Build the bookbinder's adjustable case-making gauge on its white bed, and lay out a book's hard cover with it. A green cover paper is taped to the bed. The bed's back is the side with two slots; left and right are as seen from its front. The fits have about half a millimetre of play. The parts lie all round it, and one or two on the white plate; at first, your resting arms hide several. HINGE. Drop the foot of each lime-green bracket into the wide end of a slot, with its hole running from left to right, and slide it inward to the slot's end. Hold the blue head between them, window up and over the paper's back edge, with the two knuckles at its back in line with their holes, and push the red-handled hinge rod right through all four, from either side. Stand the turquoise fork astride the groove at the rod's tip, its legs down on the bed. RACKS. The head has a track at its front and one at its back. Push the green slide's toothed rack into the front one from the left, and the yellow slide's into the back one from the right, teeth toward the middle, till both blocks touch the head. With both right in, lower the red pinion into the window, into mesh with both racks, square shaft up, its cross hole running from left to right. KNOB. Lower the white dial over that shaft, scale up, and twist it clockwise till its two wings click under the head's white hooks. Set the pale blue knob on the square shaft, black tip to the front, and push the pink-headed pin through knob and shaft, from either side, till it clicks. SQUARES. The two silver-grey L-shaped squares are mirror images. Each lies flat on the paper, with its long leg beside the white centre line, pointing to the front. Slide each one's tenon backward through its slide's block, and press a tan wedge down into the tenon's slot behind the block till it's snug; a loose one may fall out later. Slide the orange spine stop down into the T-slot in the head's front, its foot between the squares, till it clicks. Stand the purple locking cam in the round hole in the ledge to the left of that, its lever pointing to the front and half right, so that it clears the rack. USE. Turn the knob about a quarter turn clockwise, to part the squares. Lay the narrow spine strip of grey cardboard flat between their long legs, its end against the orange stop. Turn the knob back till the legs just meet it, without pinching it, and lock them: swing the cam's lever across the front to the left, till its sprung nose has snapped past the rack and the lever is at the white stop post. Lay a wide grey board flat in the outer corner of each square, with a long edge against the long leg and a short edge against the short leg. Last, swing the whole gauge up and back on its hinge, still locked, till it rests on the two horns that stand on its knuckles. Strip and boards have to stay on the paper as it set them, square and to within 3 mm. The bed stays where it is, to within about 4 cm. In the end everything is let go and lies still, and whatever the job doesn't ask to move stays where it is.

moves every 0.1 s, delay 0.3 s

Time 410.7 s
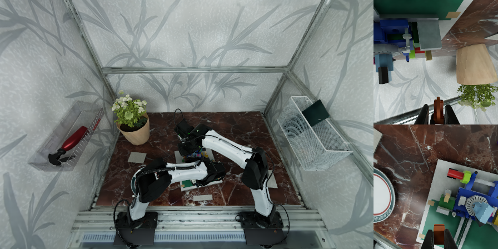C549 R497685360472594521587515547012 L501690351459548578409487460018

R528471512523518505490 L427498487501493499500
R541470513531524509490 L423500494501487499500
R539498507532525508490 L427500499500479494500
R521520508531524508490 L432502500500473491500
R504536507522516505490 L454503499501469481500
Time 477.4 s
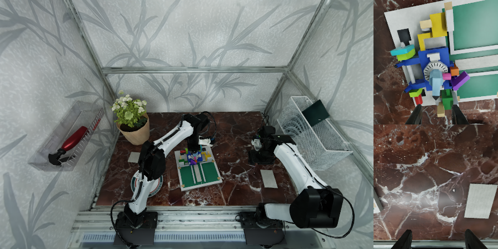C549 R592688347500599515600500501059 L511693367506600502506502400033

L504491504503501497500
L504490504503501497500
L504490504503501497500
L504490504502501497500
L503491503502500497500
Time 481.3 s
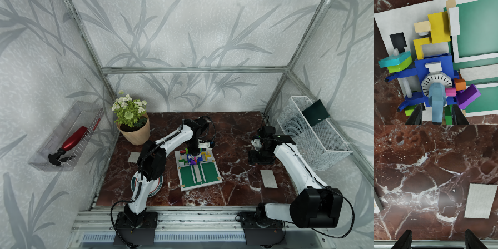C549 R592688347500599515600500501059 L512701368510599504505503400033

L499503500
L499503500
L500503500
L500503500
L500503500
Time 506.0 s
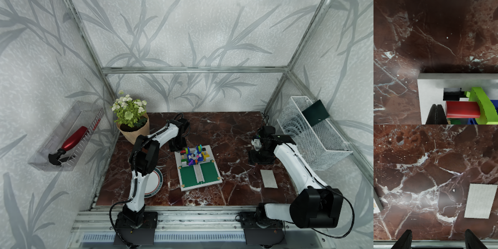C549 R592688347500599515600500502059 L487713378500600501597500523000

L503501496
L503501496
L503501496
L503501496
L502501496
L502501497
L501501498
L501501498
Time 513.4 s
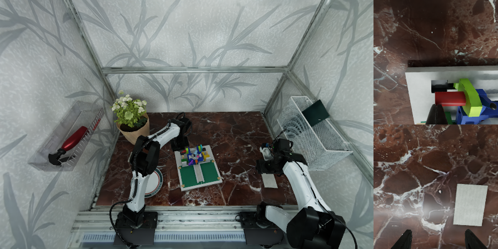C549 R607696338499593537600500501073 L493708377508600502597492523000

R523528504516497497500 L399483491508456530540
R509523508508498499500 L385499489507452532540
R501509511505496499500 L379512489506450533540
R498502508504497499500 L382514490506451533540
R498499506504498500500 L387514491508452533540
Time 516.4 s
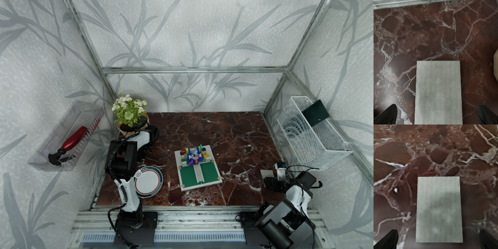C549 R621712332502581558600500496091 L422713370443582504509502600091

L501499503
L501500502
hold
hold
L500506504502501499500
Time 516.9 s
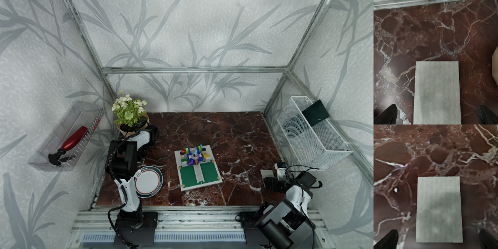C549 R621712332502581558600500496091 L422712371443582505509501600091

L499510507504501498500
L496517507503501498500
L494524503
L492526499
L492524497
L495518497499500499500
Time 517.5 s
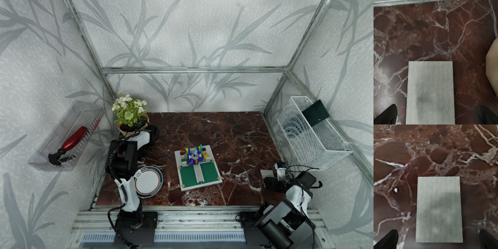C549 R621712332502581558600500496091 L422715373443582508510498599091

L496515496
L498511496
L498508496
L498505497
L498505496
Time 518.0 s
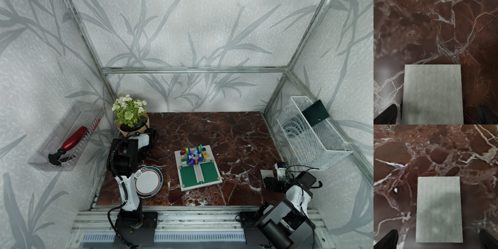C549 R621712332502581558600500496091 L420721372443582506510499600091

L498505496
L498505496
L499504496
L500503498
L501502499
hold
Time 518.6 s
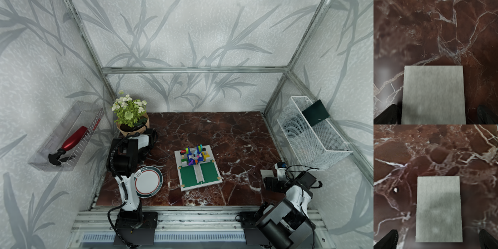C549 R621712332502581558600500496091 L419722372443582506510499600091

hold
hold
L500500500499500500460
L500500500499500500460
L500500500500500500460
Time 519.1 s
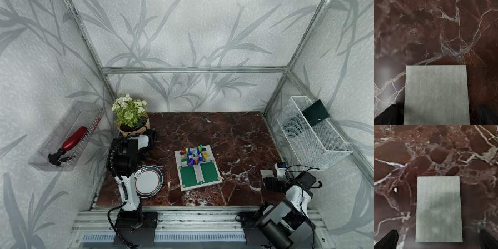C549 R621712332502581558600500496091 L419722371444582506510500600091

L500500501500500500460
L500500501500500500460
L500500501500500500460
hold
hold
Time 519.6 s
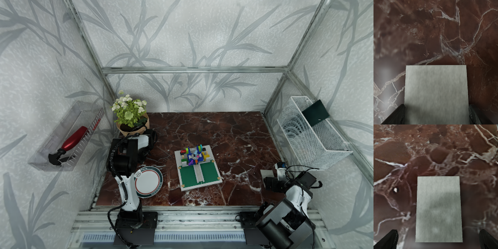C549 R621712332502581558600500496091 L419722371444582506510500600071

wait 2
L500492496498500500490
L500485491496500500490
L516467488495504500490
L530451486496509501490
L550441487500515501490
L565439488502519500490
L569446486502520500490
L567453484500521501490
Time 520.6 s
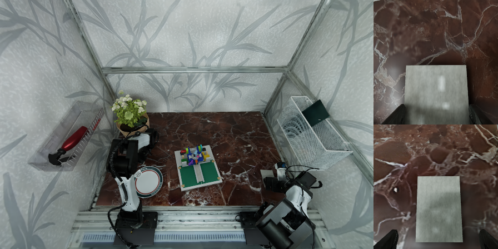C549 R621712332502581558600500496091 L424717369444583504515506599071

L566458481500522501490
L567459480501524500490
L569462477502525499490
L570466476503525499490
L570474472503526499490
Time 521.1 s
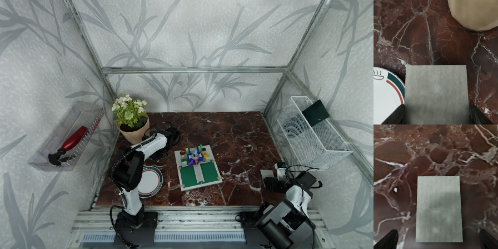C549 R621712332502581558600500496091 L457700366450583525550504587071

L569481469502526499490
L568486466502525499490
L569488467502525499490
L573495466503525497490
L577503466503526496490
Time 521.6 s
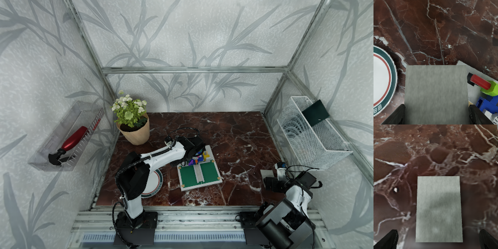C549 R621712332502581558600500496091 L485693357463583542576501565071

L550520466504525495490
L526534469505524493490
L494543478504519496490
L482537491503515496490
L491521503504510494490
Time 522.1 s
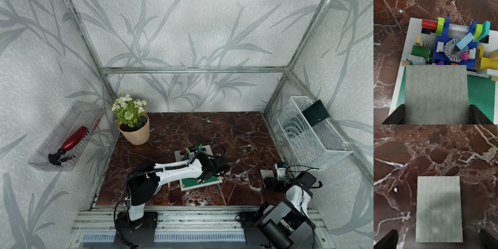C549 R621712332502581558600500496091 L511701340483583554595499531071

L497514510504506494490
L501507511503502495490
L499505508502501497490
L500501504
hold
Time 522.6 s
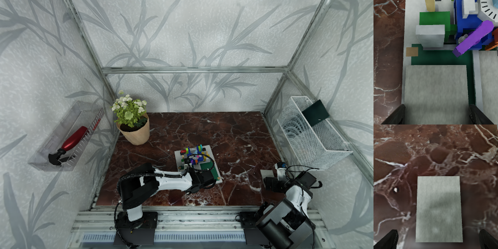C549 R621712332502581558600500496091 L501716338486583554598503521071

hold
hold
hold
hold
hold
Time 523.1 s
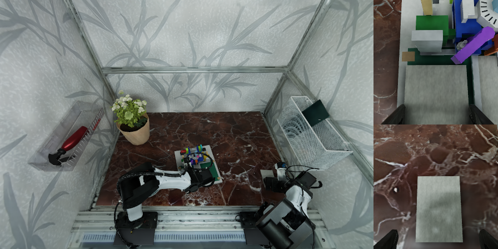C549 R621712332502581558600500496091 L501716339488583555598501520071

L500498500
L500497501
L500497501
L501497501
L501497501
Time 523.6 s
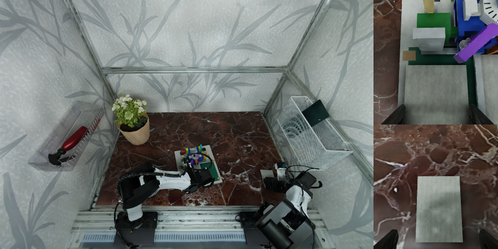C549 R621712332502581558600500496091 L501717339487583555598502520071

L501497501
L502498502501500498490
L503501503
L502504503
L500507503
L498508503
L498507502
L498507502
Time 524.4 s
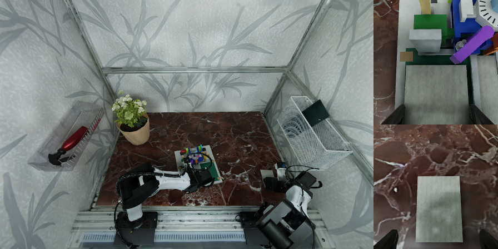C549 R621712332502581558600500496091 L502717339489583555598499519071

L499507502
L498506503
L498506503
L497506504
L497506504
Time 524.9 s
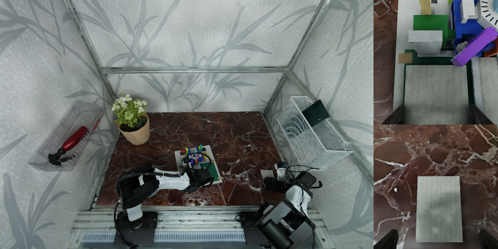C549 R621712332502581558600500496091 L502717340490582556598498519071

L497506504
L498506504
L498506503
L498506503499500502490
L499506502
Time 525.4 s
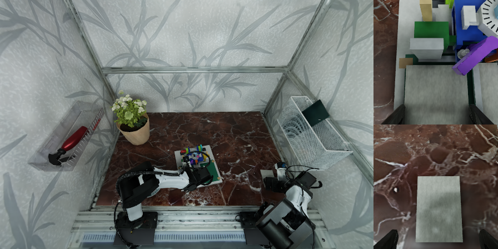C549 R621712332502581558600500496091 L501717342490582556598498520071

L499506501
L499506501
L499506501
L499506501
L499506501
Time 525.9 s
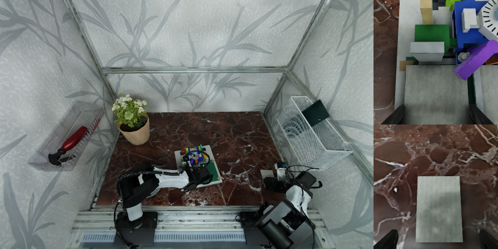C549 R621712332502581558600500496091 L501717342490582556598499519071

L499505501
L500502501
hold
hold
hold
hold
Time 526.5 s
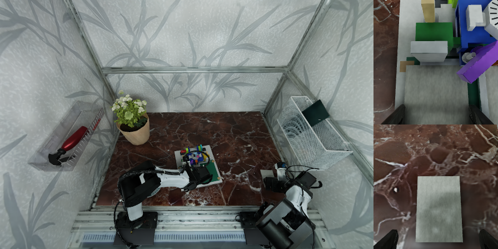C549 R621712332502582558600500496091 L500719342488582556598500520071

hold
hold
L501500500500500500514
L501500500500500500511
L501500500500500500510
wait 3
L501500499500500499500
